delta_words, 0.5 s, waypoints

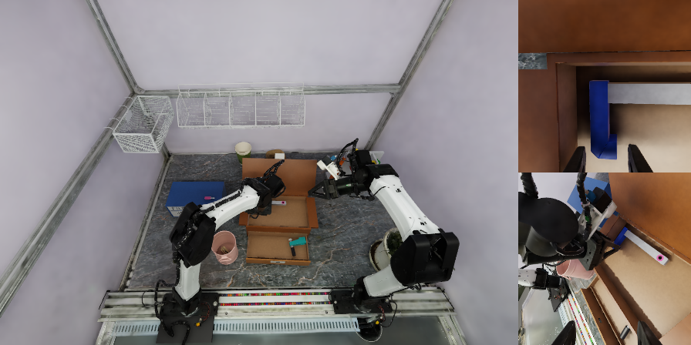R 191 639 428, -85 52 12, 49 68 54, 46. L -18 793 448, -11 94 33, 99 13 -4, 32. Camera 888, -1 77 63, 100 1 0

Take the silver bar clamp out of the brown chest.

R right 0 open 1 L left 4 down 16 near 1 tipnear 1 tipleft 1 close 1
